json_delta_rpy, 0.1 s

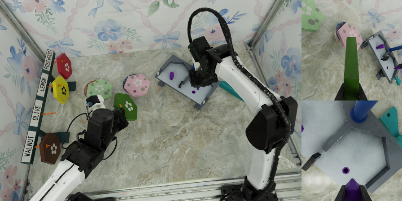R 434 -178 151, 25 -5 -97, 4 -100 6, 19. L 312 149 198, 78 -29 -55, 14 -79 60, 15. Camera 3 52 853, 47 -2 -88, -9 -100 -2

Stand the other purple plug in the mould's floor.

{"right": {"position": {"x": -0.4, "y": -0.1, "z": -0.1}, "grip": 0.00}, "left": {"position": {"x": 2.5, "y": 13.5, "z": 0.3}, "rotation": {"roll": 2.2, "pitch": 0.8, "yaw": 0.0}, "grip": 0.00}}
